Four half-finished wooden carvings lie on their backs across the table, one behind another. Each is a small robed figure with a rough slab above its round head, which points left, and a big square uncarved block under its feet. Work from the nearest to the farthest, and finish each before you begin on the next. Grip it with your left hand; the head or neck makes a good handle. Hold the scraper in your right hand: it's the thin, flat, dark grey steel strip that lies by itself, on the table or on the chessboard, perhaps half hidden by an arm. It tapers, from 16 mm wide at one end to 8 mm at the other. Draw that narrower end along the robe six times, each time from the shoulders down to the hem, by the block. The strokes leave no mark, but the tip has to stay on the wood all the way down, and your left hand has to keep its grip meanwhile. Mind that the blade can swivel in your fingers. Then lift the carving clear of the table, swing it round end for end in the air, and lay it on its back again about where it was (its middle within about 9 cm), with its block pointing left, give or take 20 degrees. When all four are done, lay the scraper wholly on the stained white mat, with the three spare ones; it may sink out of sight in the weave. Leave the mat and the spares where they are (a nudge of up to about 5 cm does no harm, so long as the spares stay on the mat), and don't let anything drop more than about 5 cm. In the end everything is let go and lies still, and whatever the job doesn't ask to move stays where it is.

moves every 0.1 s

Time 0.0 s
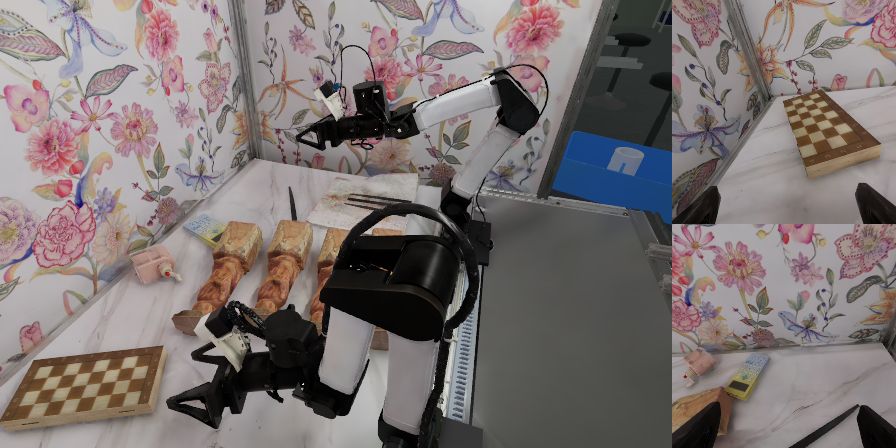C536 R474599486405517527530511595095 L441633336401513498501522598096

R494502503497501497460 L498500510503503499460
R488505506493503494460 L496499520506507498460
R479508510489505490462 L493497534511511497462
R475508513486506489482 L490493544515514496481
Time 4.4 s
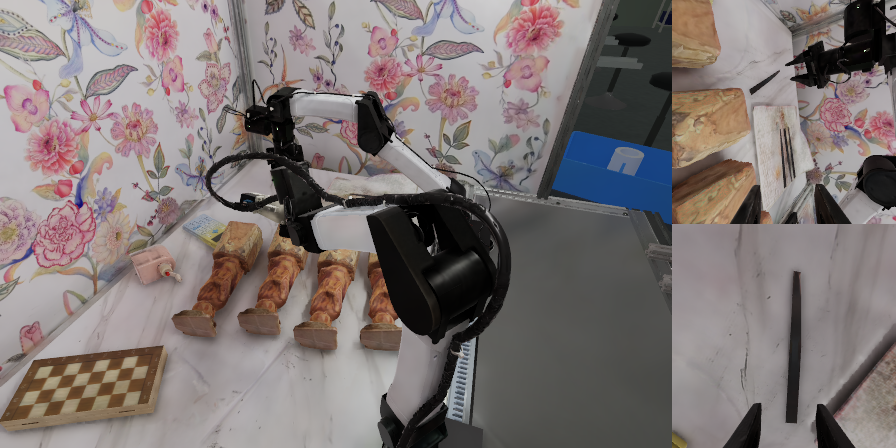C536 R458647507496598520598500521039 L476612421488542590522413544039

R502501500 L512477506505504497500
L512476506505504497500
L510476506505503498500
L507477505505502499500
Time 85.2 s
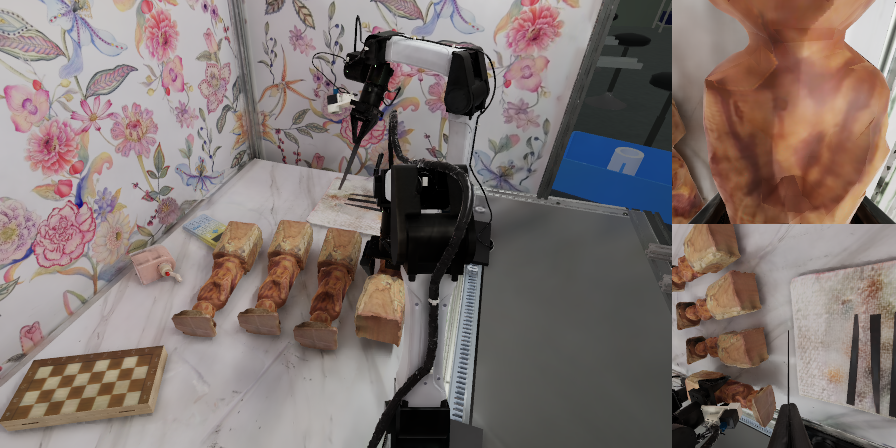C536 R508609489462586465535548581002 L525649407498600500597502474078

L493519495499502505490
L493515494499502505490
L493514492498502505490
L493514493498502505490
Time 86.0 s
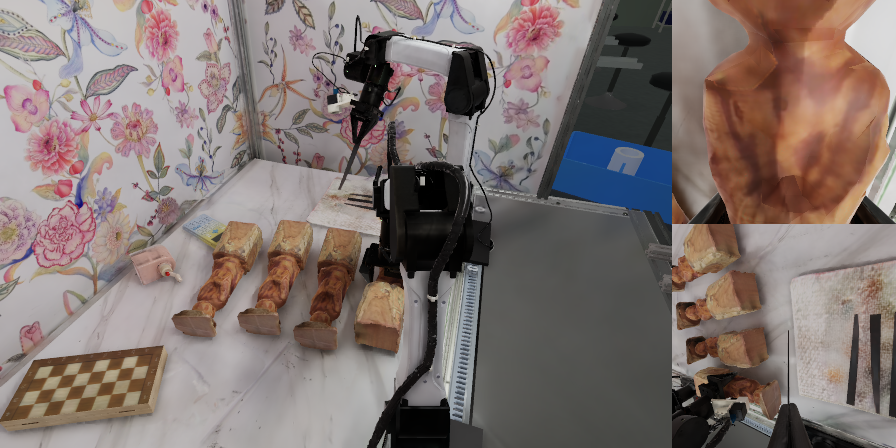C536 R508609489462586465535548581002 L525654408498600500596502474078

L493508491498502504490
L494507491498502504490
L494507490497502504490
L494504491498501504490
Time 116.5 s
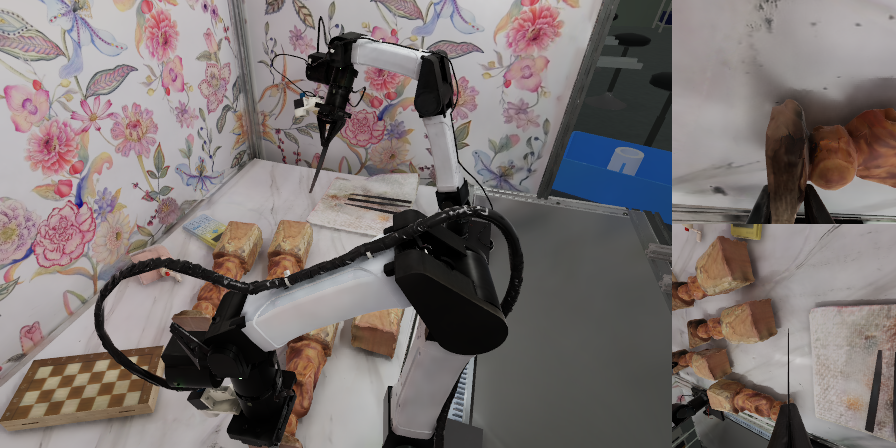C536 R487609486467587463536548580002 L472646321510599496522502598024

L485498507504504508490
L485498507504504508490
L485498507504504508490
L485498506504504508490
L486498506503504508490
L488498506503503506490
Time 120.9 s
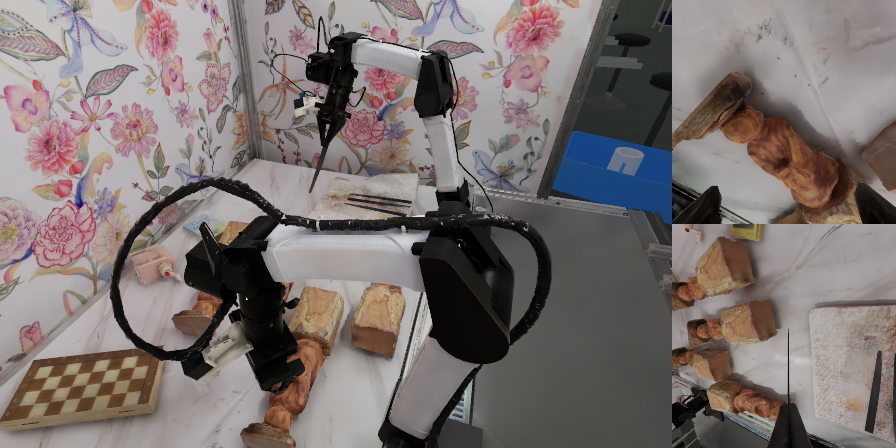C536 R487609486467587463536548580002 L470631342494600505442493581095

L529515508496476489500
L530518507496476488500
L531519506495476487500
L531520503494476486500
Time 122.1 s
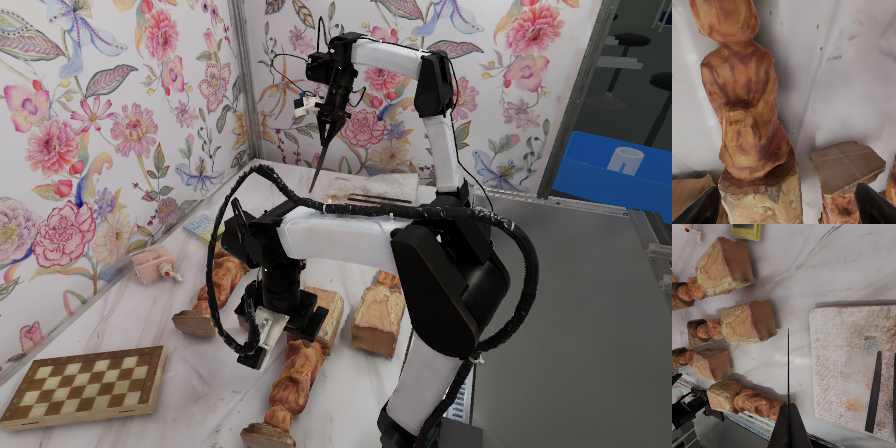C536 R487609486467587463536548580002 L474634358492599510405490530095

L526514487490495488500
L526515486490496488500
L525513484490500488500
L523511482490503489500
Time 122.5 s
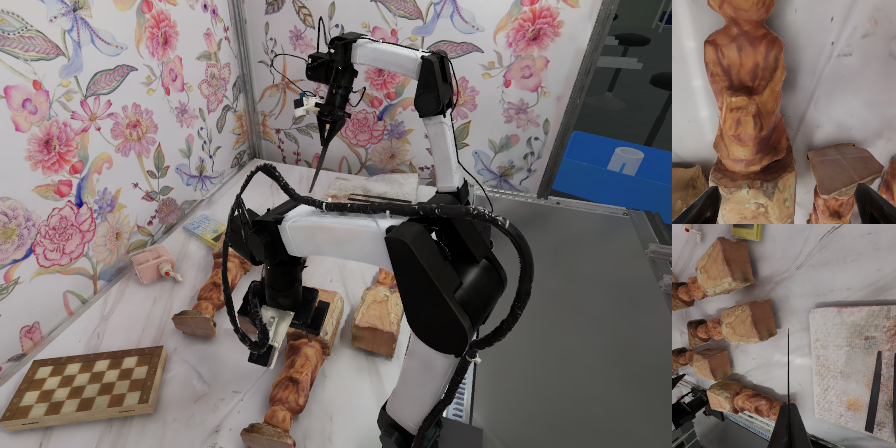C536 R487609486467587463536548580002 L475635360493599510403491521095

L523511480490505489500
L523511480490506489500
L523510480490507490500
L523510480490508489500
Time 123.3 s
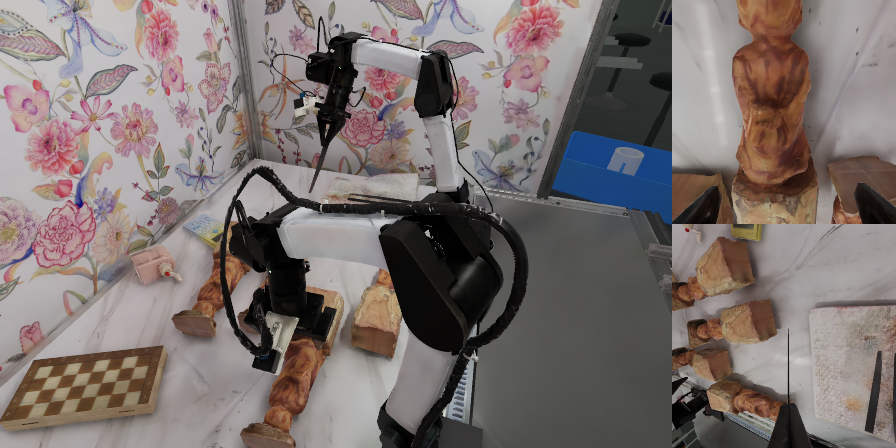C536 R487609486467587463536548580002 L479637357500600504403499525095

L508501493497502497500
L504500496
L501499498
hold
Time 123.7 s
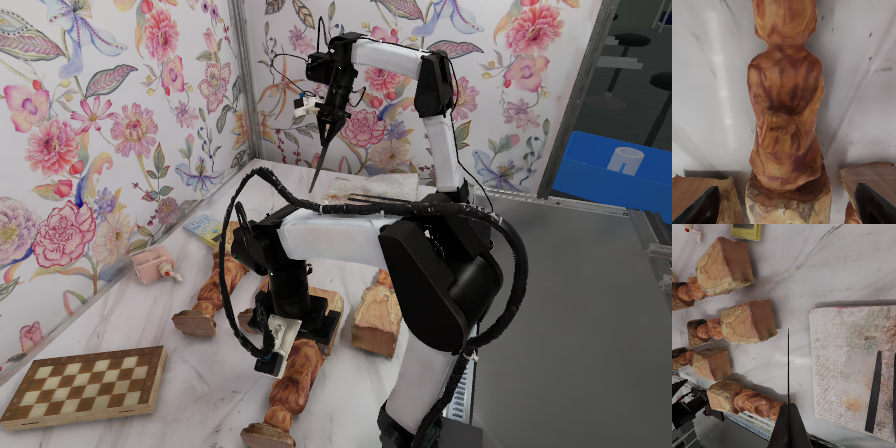C536 R487609486467587463536548580002 L481638355503600502404503526095

hold
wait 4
L499508501
L499516503
L498525504
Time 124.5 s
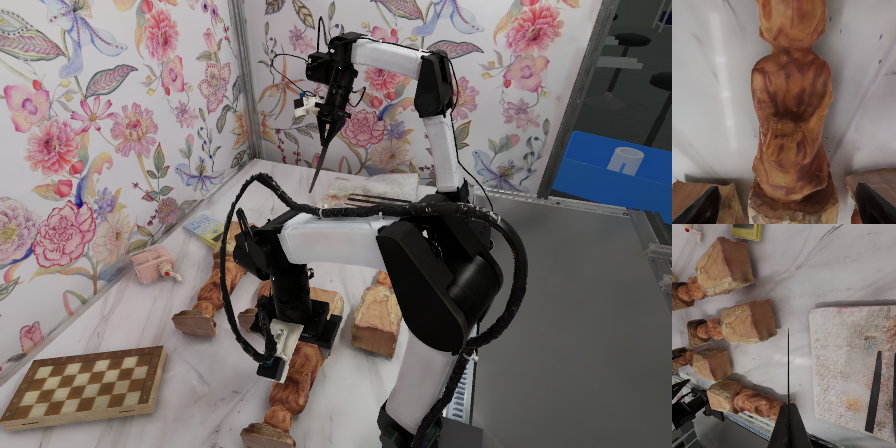C536 R487609486467587463536548580002 L482641355504600501404504527095

L496528506
L494523507
L493521507
L493518507502499503500
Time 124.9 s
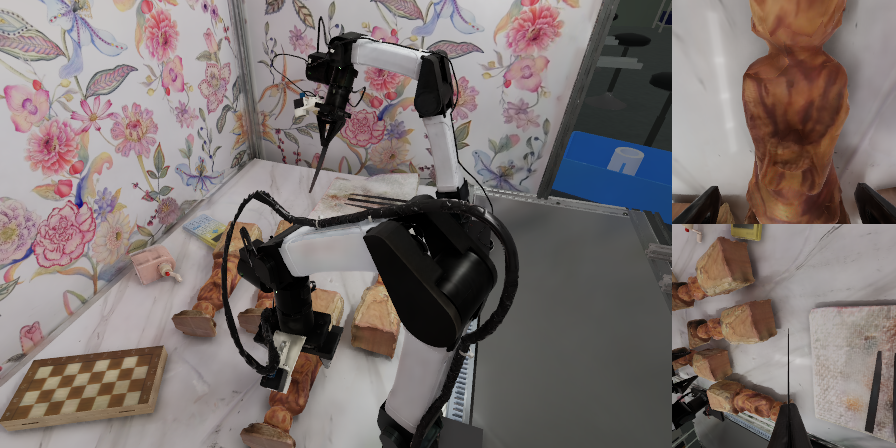C536 R487609486467587463536548580002 L482648355504600501404503527095

L494518506
L495517505
L495512506
L495511505
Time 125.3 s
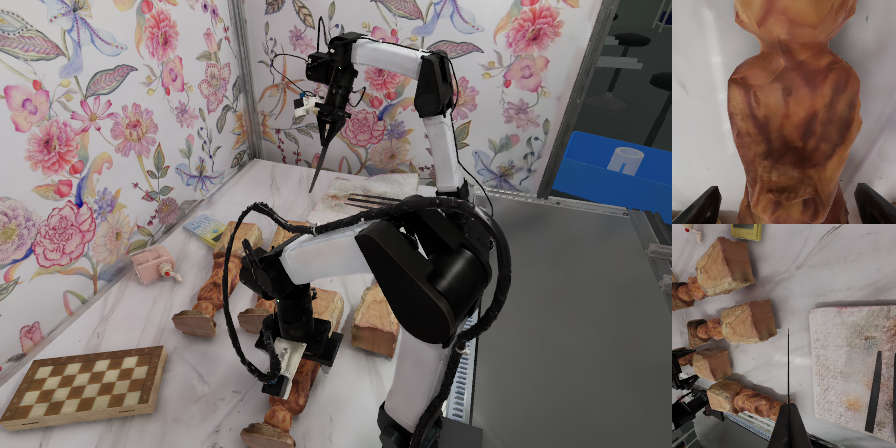C536 R487609486467587463536548580002 L481652355503600502404502527095

L496510504
L497512503
L497512503
L497511503
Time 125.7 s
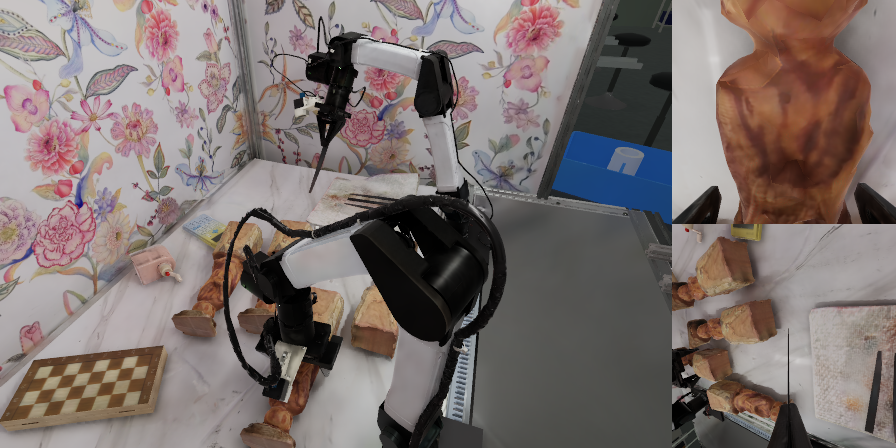C536 R487609486467587463536548580002 L481654355503600502404502527095

L497508503
L497505503
L497504503
L498504502
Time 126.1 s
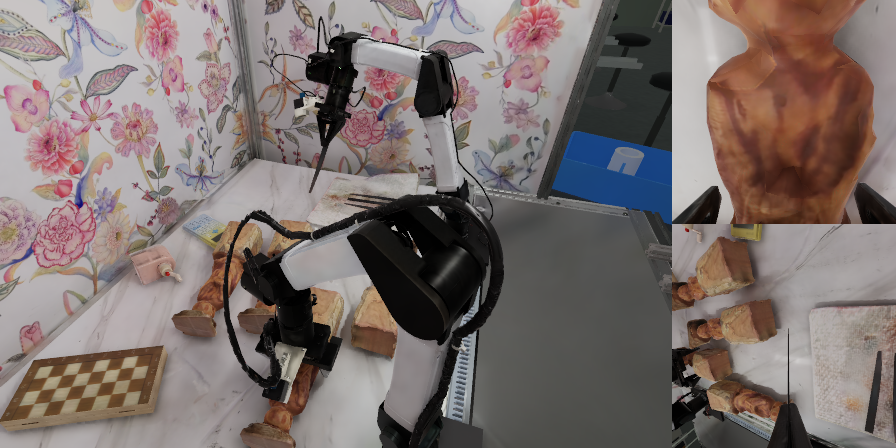C536 R487609486467587463536548580002 L481655356502600502404501527095

L498504502
L498503501
L499501501
hold
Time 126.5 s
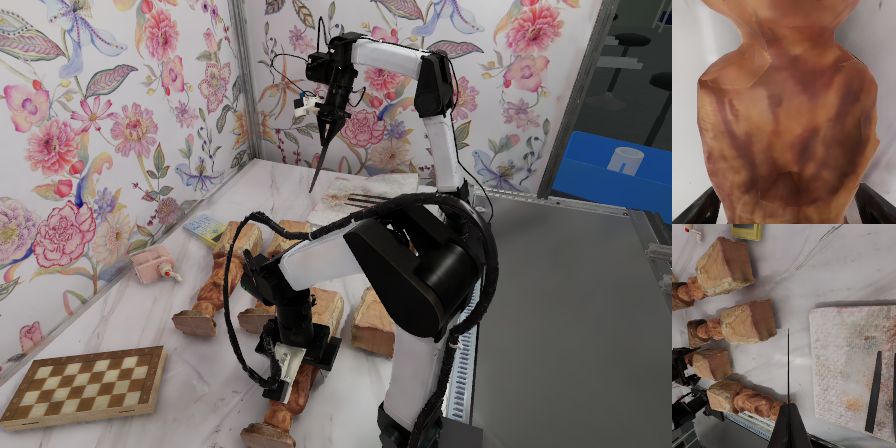C536 R487609486467587463536548580002 L481656356502600502404501526095

hold
hold
hold
L500500500500500500460
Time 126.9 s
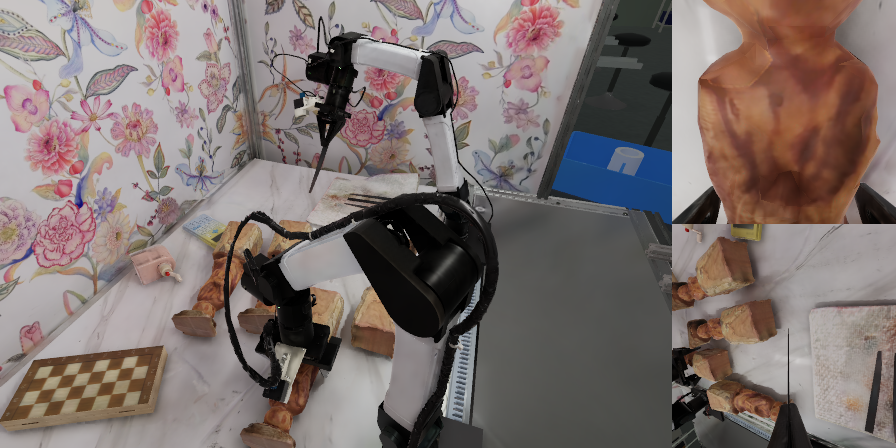C536 R487609486467587463536548580002 L481656356502600502404501526086

L500500500500500500460
L499500500500500500460
L499500500500500500460
L499500500500500500460
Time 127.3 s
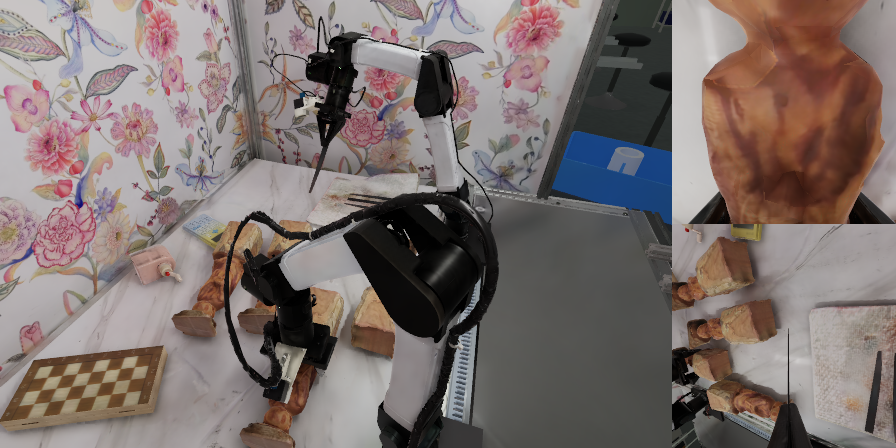C536 R487609486467587463536548580002 L481656356502600502404502526077

L499493500
L499486500
L499471500
L499456500
L498439503
L496427507504500502490
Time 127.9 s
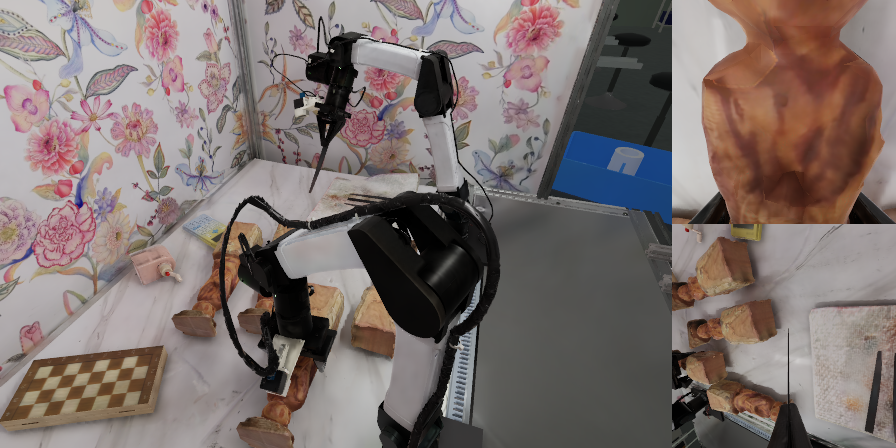C536 R487609486467587463536548580002 L481648355505600497404505526077

L498428506505500503490
L502434503505500502490
L507454499504500500490
L509469497
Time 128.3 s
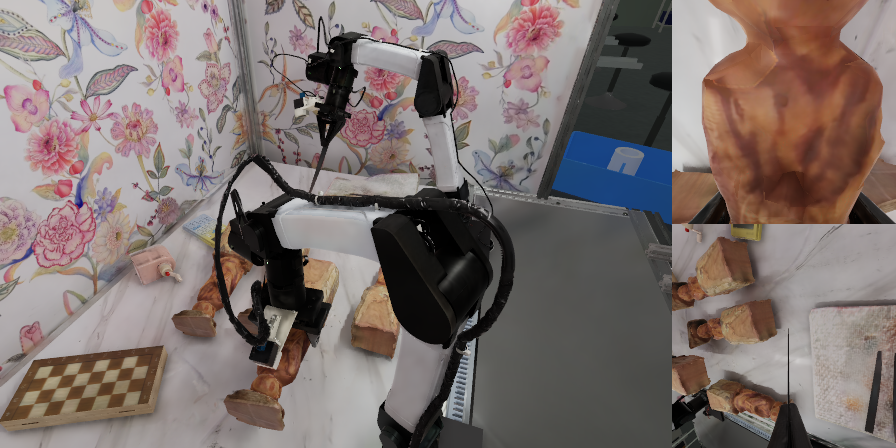C536 R487609486467587463536548580002 L479635356503600498404504526077

L507478499503500500490
L504480502505500502490
L500480504506500503490
L499480505506500503490
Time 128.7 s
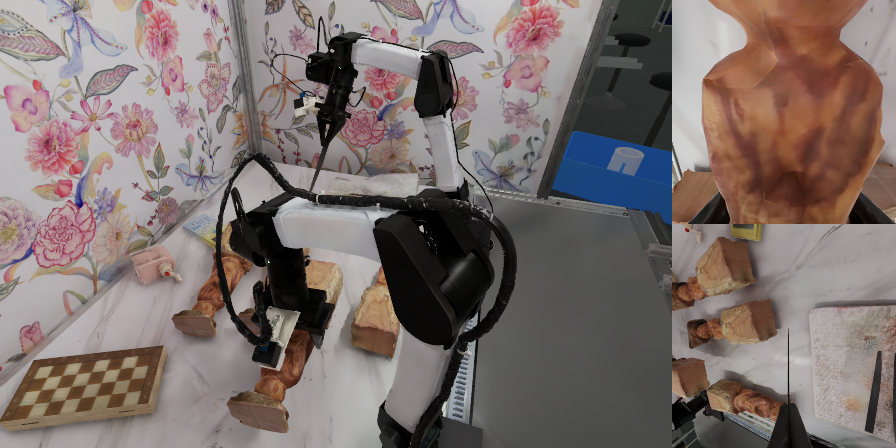C536 R487609486467587463536548580002 L481633355505600496404505526077

L499481505506500503490
L499486505505500503490
L501494503503500501490
L501500502
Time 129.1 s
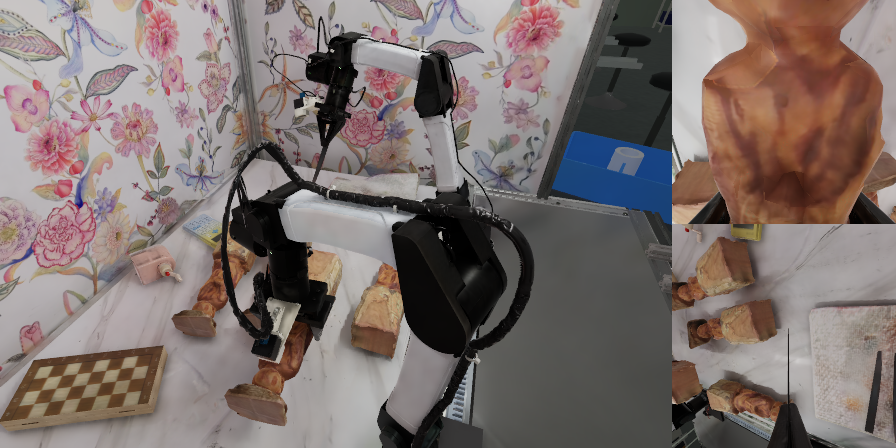C536 R487609486467587463536548580002 L481629356501600500403501526077

L500502502
L499502503
L498502502
L498502502
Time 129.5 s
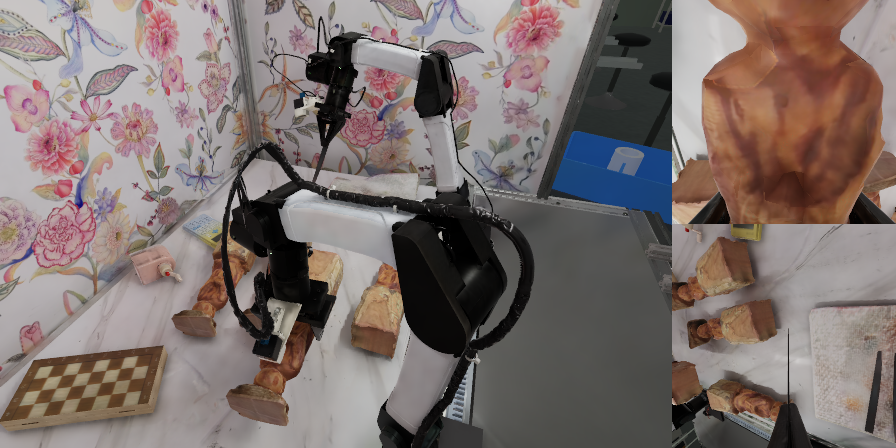C536 R487609486467587463536548580002 L481629356502600501403502526077

L498502502
L498502502
L498502501
L499502501
hold
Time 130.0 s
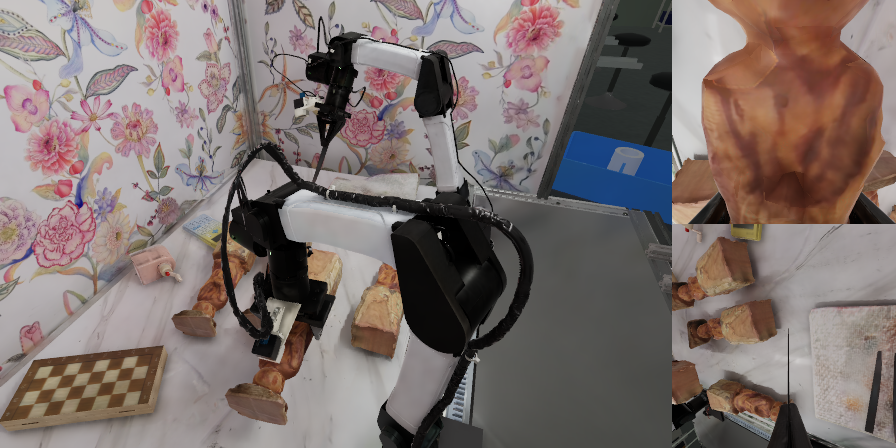C536 R487609486467587463536548580002 L480629356502600501403501526077

hold
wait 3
L501500502500505500490
L502500504500510500490
L503500508500517500490
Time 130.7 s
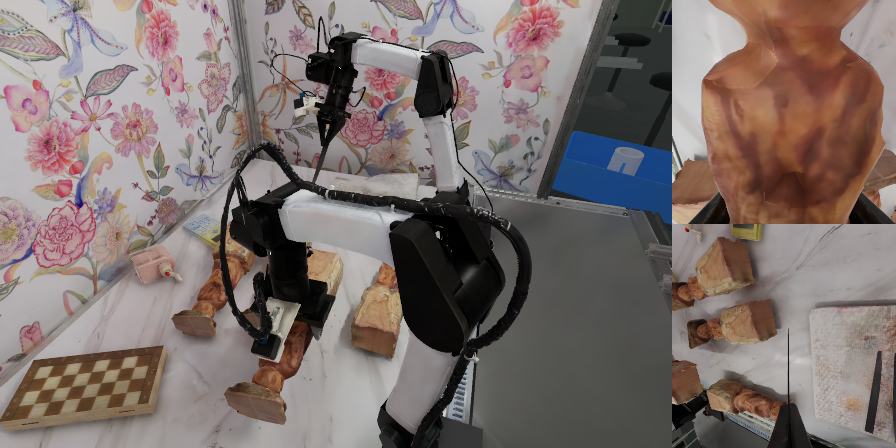C536 R487609486467587463536548580002 L481630357502600501404501529077

L503500512500523500490
L503499514500527500490
L502498515501529500490
L503497515501530501490
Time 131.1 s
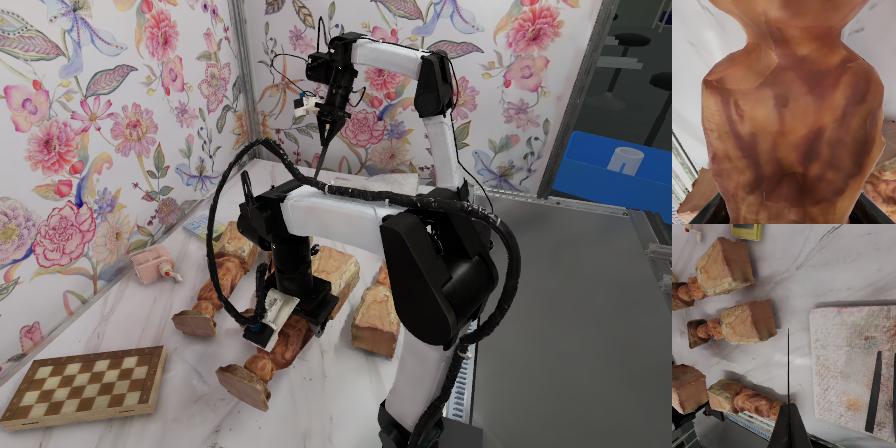C536 R487609486467587463536548580002 L481630360503600500414503551077

L503497515501531501490
L504497514500532501490
L503497514500532500490
L503497514500532500490
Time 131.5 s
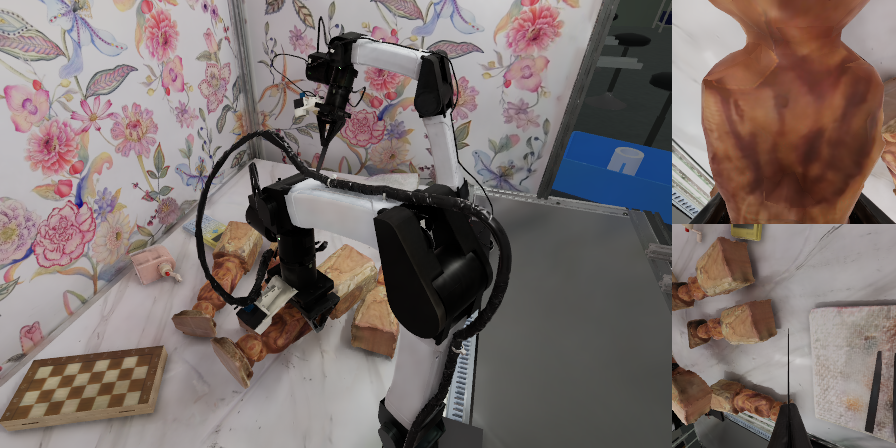C536 R487609486467587463536548580002 L482630365503600500432502573077

L503498513500531500490
L505498513500532500490
L505498513500532500490
L505497513500532500490
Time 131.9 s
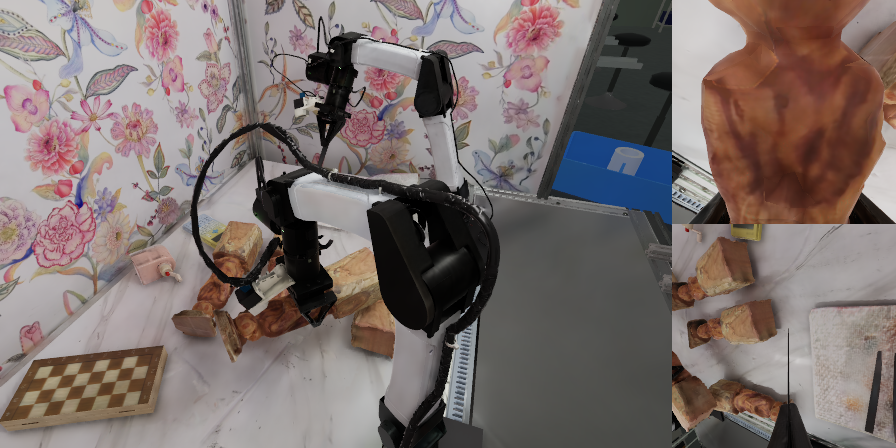C536 R487609486467587463536548580002 L483630370503600499456502590077

L504497513500532500490
L504497513500531500490
L505498513500532500490
L505498512500532500490
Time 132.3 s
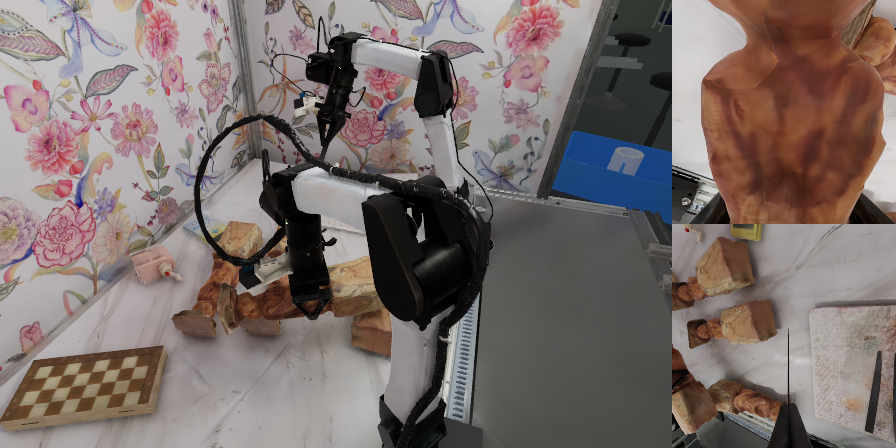C536 R487609486467587463536548580002 L484630375502600499483502599077

L506498512500532500490
L505498512500532500490
L505497513500532500490
L505498513499532500490
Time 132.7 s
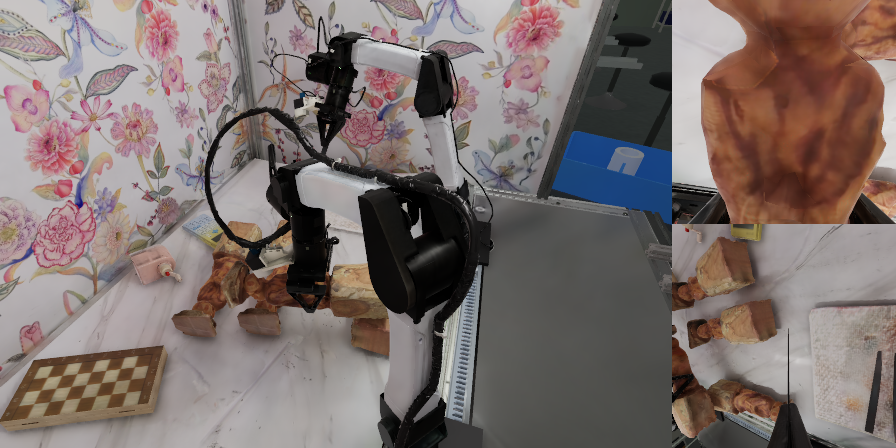C536 R487609486467587463536548580002 L485630379502600498512501599077

L505498512499532500490
L506498511499532500490
L505498510499532500490
L505497511499532500490
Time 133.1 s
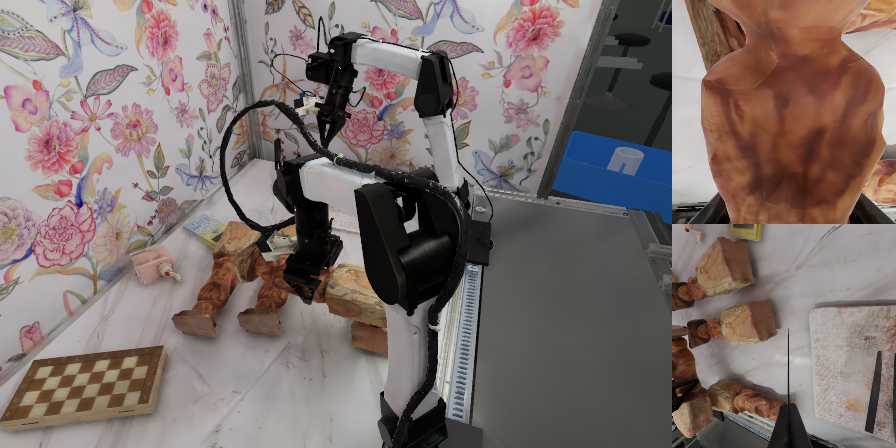C536 R487609486467587463536548580002 L486630384502600498540501592077

L505497511499532500490
L506498510498532500490
L507498509498532500490
L507498508498532500490
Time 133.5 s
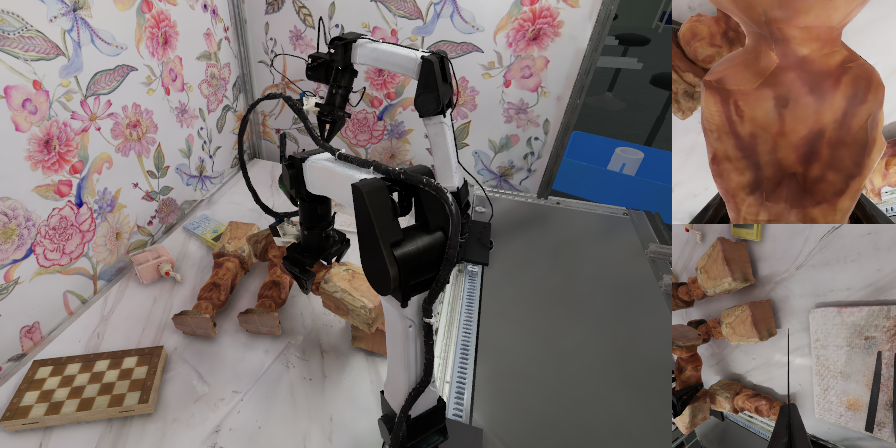C536 R487609486467587463536548580002 L487630390501600499564501576077

L506498508498532500490
L506497508498532500490
L505498508497532500490
L506498508497532500490
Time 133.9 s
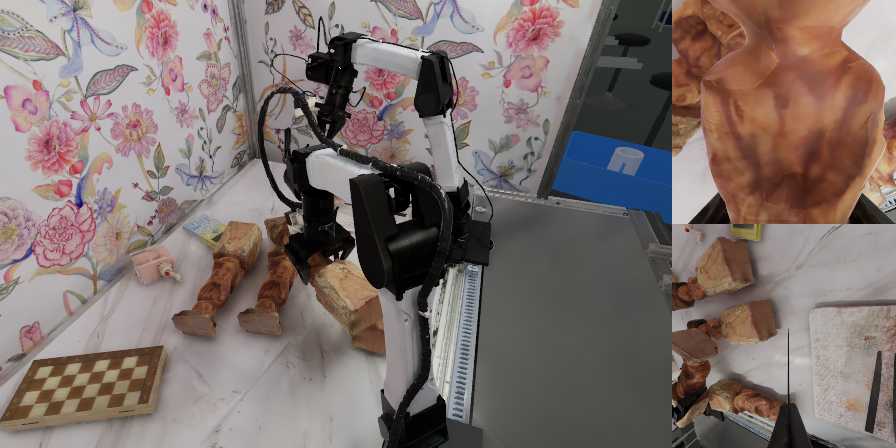C536 R487609486467587463536548580002 L488630395500600499584500555077

L506498507497532500490
L507498506497532500490
L507497506497532500490
L506497506497532500490
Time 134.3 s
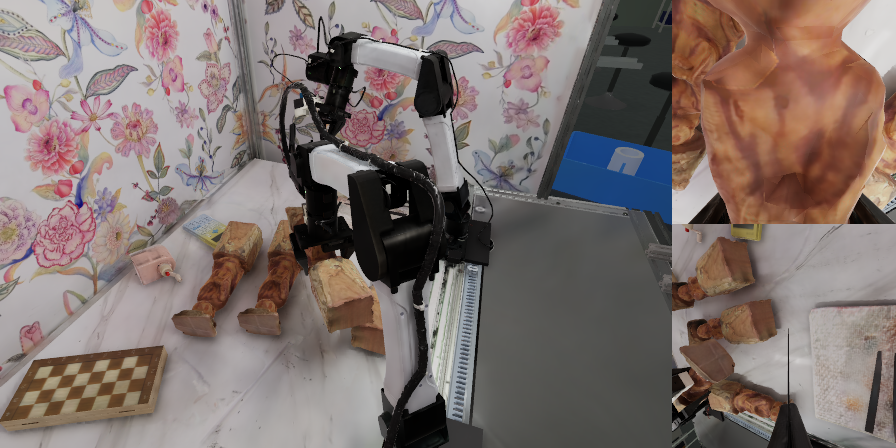C536 R487609486467587463536548580002 L490631400500600499596500529077

L506497506497532501490
L505497506497532501490
L505497505497532501490
L505500505497531501490
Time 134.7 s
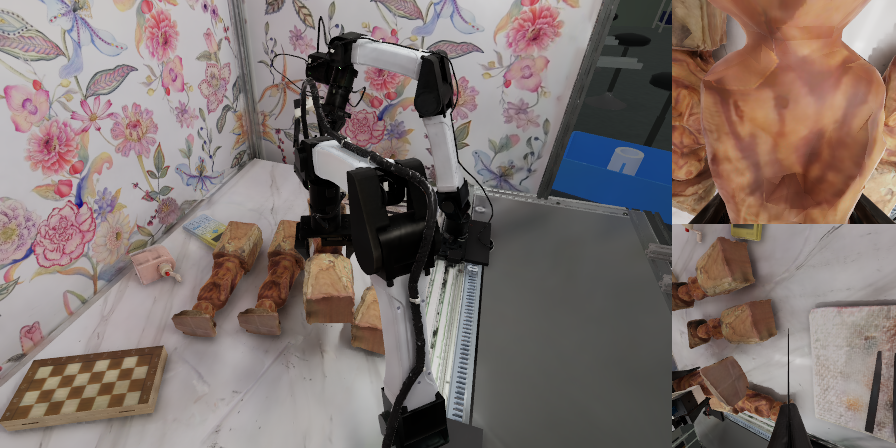C536 R487609486467587463536548580002 L492631405500600499600500497077

L505503504497530501490
L504515502497525501490
L503524501497521501490
L501536500498514501490
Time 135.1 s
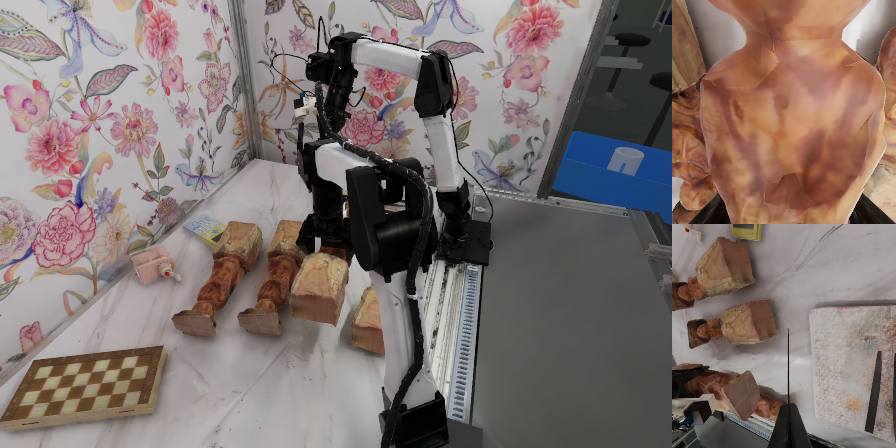C536 R487609486467587463536548580002 L493635407500600499598500479077

L500543496497510501490
L500542495497506501490
L499535497498505502490
L498527499500504502490
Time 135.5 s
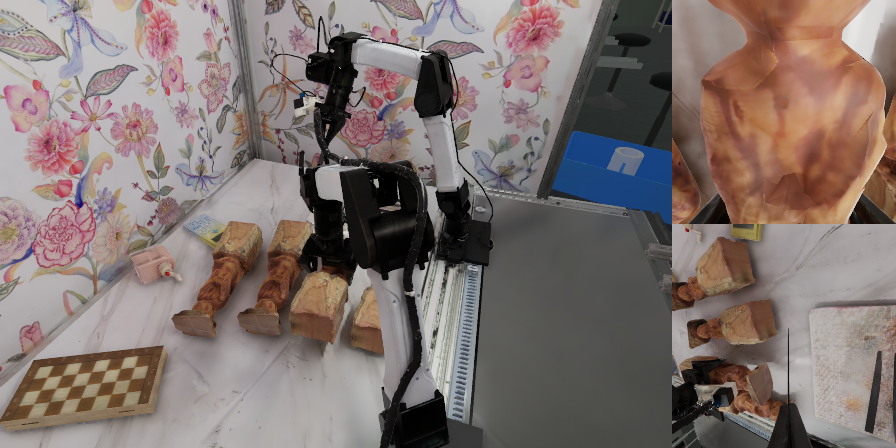C536 R487609486467587463536548580002 L493647407501600497597498475077

L499521498500503502490
L499519496499503502490
L500517494498503502490
L500513493497503502490
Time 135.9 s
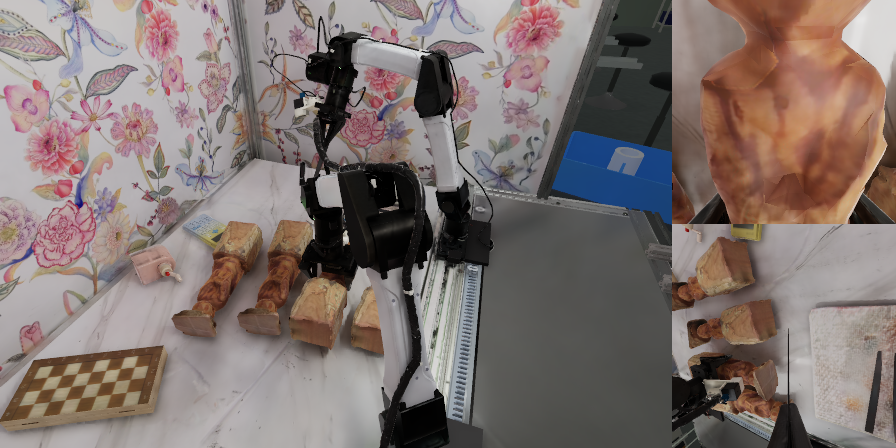C536 R487609486467587463536548580002 L493652408500600500597500474077

L500512493497502501490
L500512492496502501490
L501513491496502501490
L501515490496502501490
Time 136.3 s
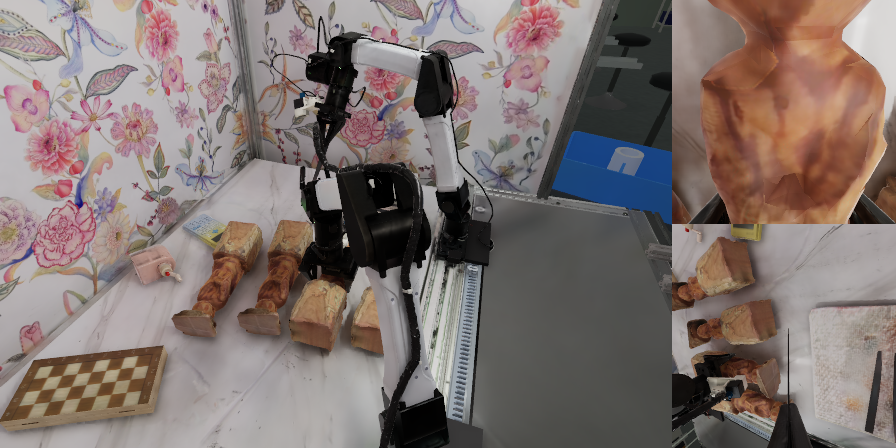C536 R487609486467587463536548580002 L493654409500600500597500474077

L501513489496502501490
L501509490496502501490
L501506491496502501490
L501505491496502501490
L501505491496502501490
L501505491497502501490
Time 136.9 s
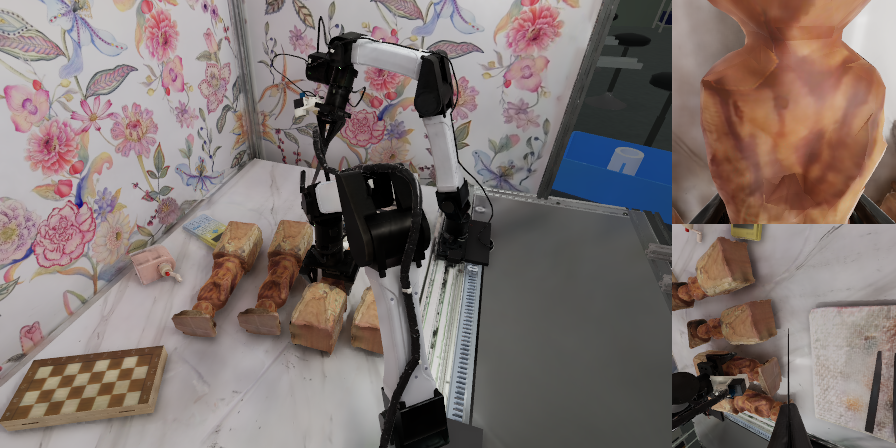C536 R487609486467587463536548580002 L493655408500600500597500474077

L501505491497502501490
L500505491497502501490
L500504492497501500490
L500503493
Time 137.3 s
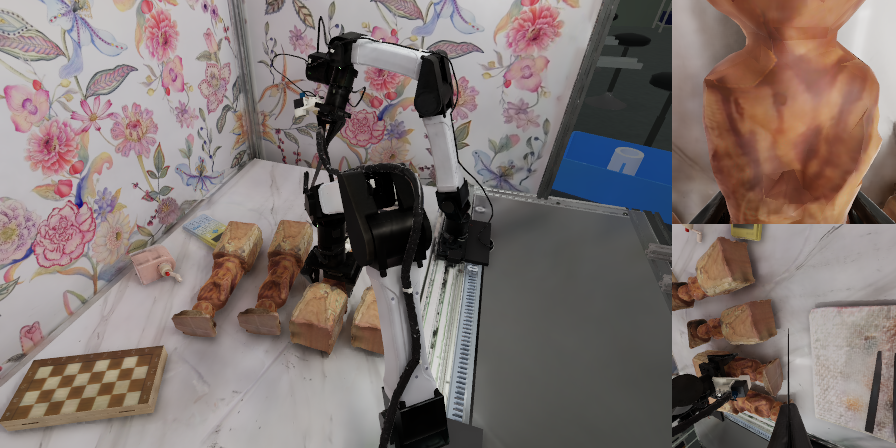C536 R487609486467587463536548580002 L494656408498600499596501471077

L500502493
L500502493
L500502493
L500502493
L500502494
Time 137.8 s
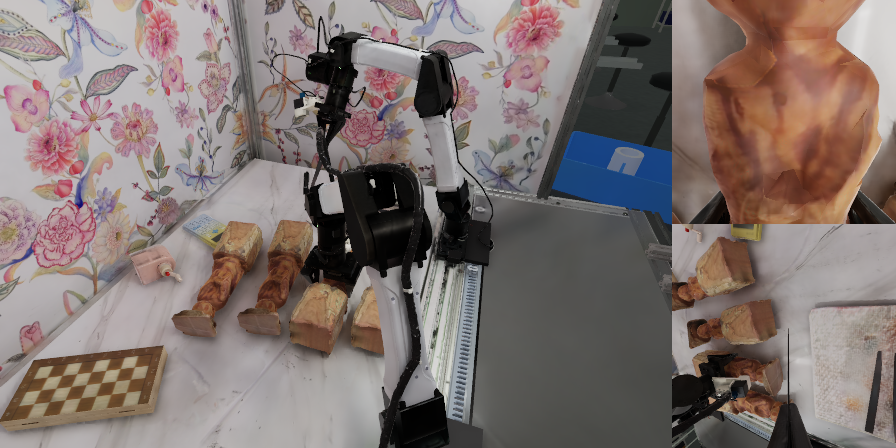C536 R487609486467587463536548580002 L494656408498600499596501471077

L500502494
L500502494
L500501494
L501501495
L501501495
L501501496
L501501496
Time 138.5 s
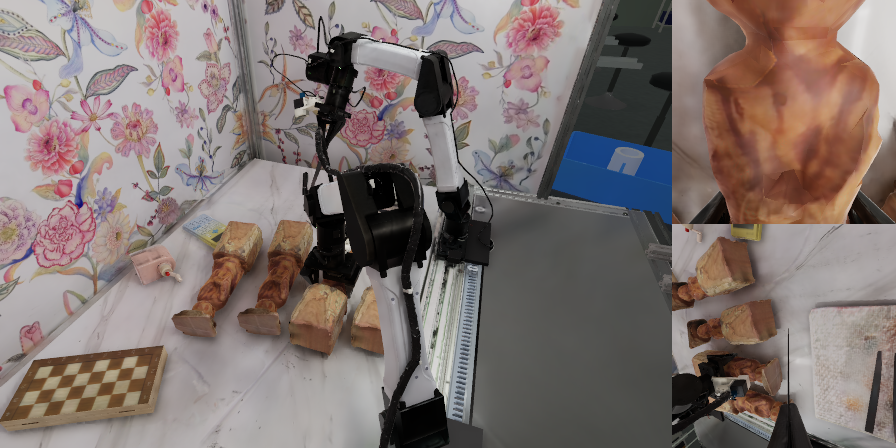C536 R487609486467587463536548580002 L494656407499600498596501471077

L501501497
L501501498
L501501499
hold
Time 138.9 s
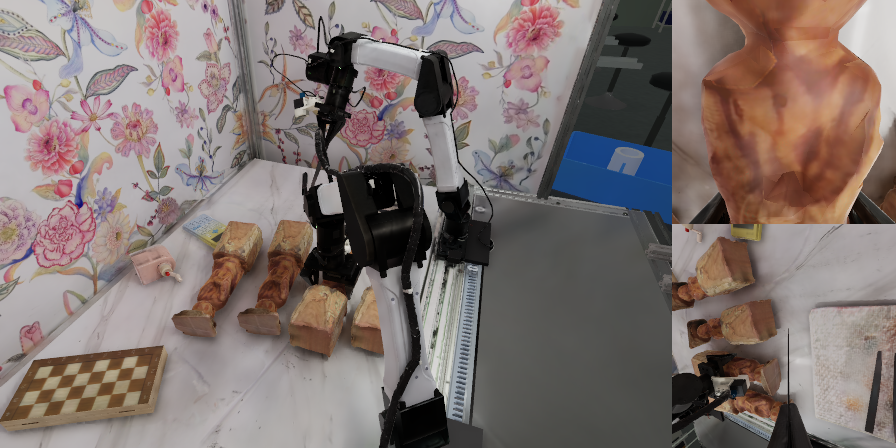C536 R487609486467587463536548580002 L494656406499600497596500471077

hold
L501501502
L501501502
L501501503
L501501503
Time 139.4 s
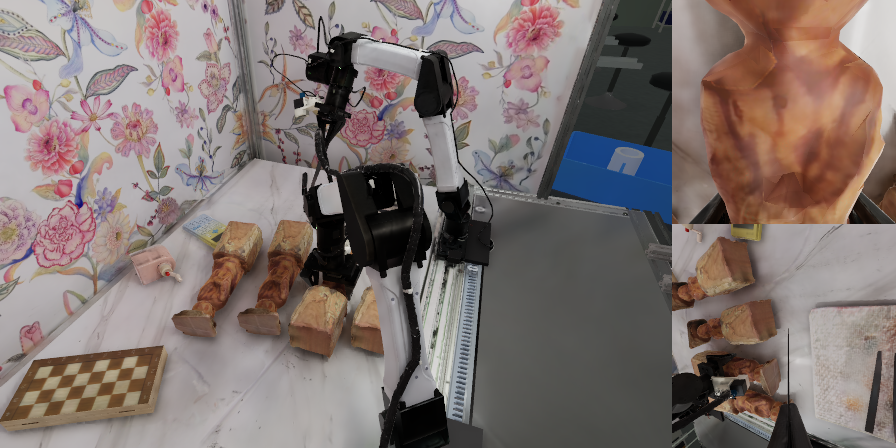C536 R487609486467587463536548580002 L494656406499600496596500471077

L501501503501500500519
L501501503501500500519
L501501503501500500517
L498500510504500501500
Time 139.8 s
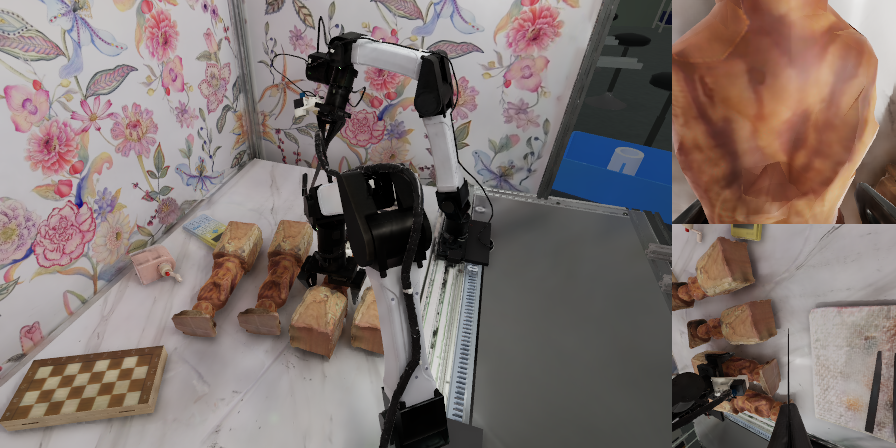C536 R487609486467587463536548580002 L495656403500600492596497472095

L497500513506500502500
L497500513506501502500
L497487511505501502500
L498473508503501501500
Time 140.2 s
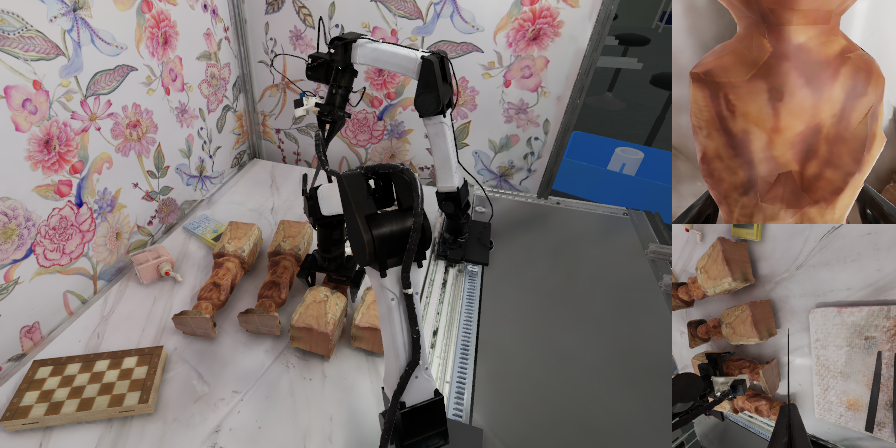C536 R487609486467587463536548580002 L494656405499600495596499472095

L499459505
L498447505503500501500
L500447501
L498447495501495500500
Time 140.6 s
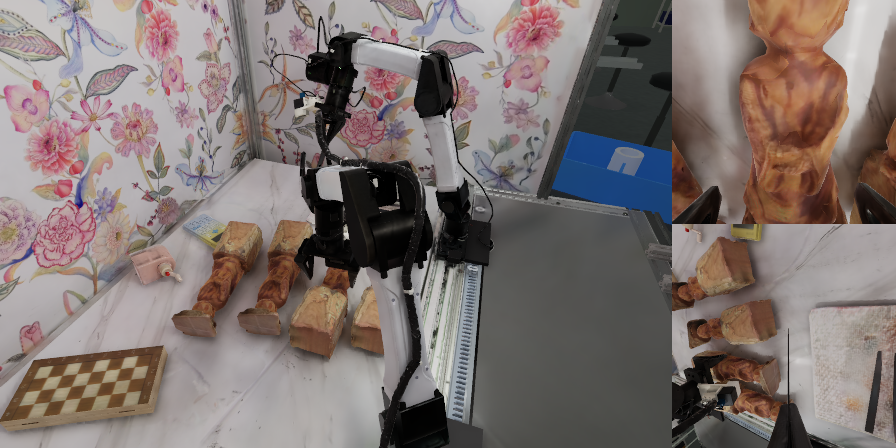C536 R487609486467587463536548580002 L493646407499600496596500472095

L496447492501491500500
L491457488501485500500
L486466484501480500500
L484475483501475500500
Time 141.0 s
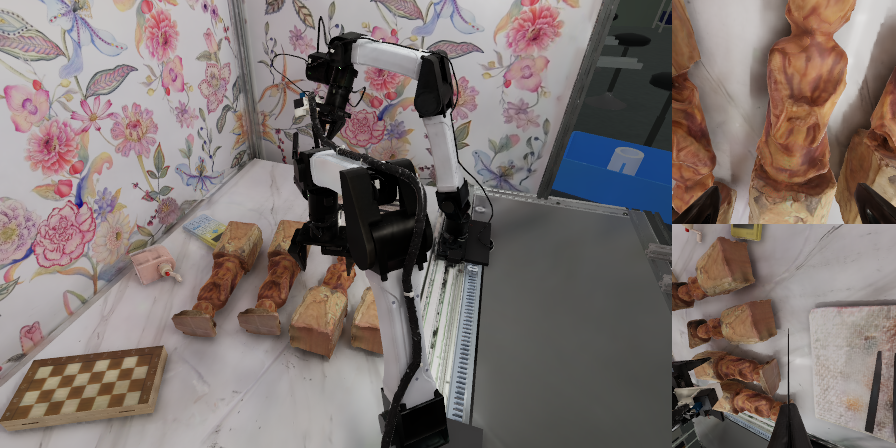C536 R487609486467587463536548580002 L489637404500600493599499489095

L483478485502473501500
L482479488503473502500
L482479489504472502500
L481479488504472502500
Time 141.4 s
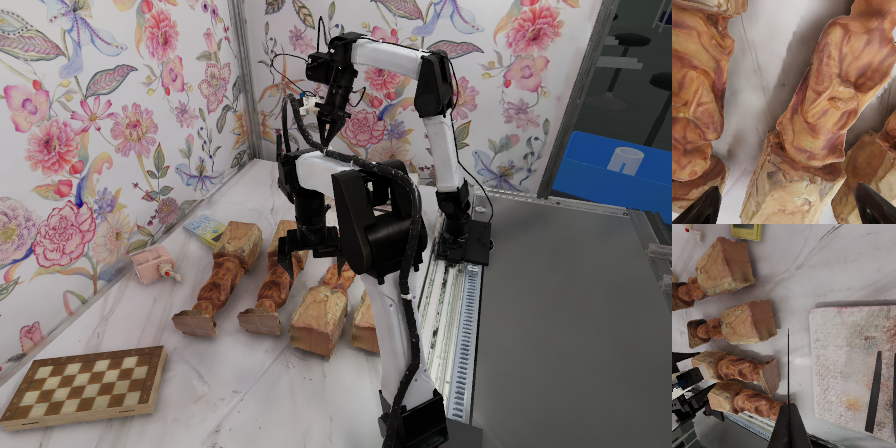C536 R487609486467587463536548580002 L484636400501600493599500513095

L481480488504472502500
L482480488504472502500
L483480488504472502500
R497501487499498501500 L483481488504471502500
